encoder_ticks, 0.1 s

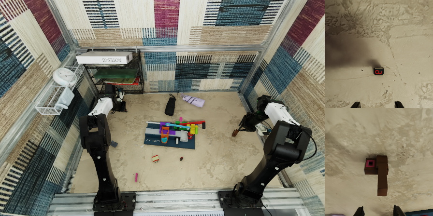R joints -22 107 85 -64 -16 98, 352 -399 100, 15 22 -96, -87 50 -2, 32. L joints 6 122 99 -37 8 14, 530 337 89, 49 -9 -87, -18 -98 0, 34. Camera -109 69 863, 63 0 -78, -2 -100 -1
1794,3262,3015,1317,1869,3164,32,2111,3440,3177,1628,2144,2209,34

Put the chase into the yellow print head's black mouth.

1799,3271,2977,1362,1867,3168,33,2111,3440,3177,1628,2144,2209,35
